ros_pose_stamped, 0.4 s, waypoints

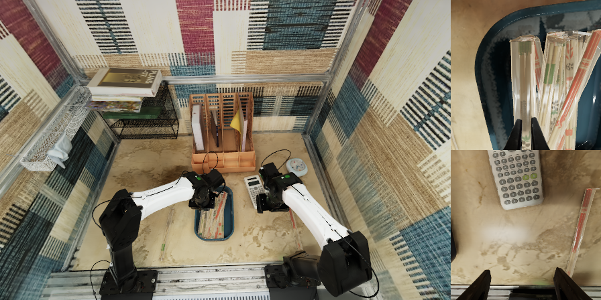R 222 -240 125, 11 0 -99, 4 -100 0, 69. L 264 30 73, 15 0 -99, -11 -99 -2, 9. Camera -112 -59 915, 63 -1 -77, -3 -100 -1
right_pose: {position: {x: 0.2219, y: -0.2395, z: 0.1250}, orientation: {x: -0.998, y: -0.018, z: -0.057, w: 0.001}}
right_gripper: {position: 0.0694}
left_pose: {position: {x: 0.2645, y: 0.0298, z: 0.0732}, orientation: {x: -0.996, y: 0.057, z: -0.073, w: 0.005}}
left_gripper: {position: 0.0088}

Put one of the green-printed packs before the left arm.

right_pose: {position: {x: 0.2345, y: -0.1922, z: 0.1234}, orientation: {x: -0.998, y: 0.000, z: -0.059, w: -0.003}}
right_gripper: {position: 0.0696}
left_pose: {position: {x: 0.2650, y: 0.0710, z: 0.1276}, orientation: {x: -0.995, y: 0.057, z: -0.084, w: -0.003}}
left_gripper: {position: 0.0000}
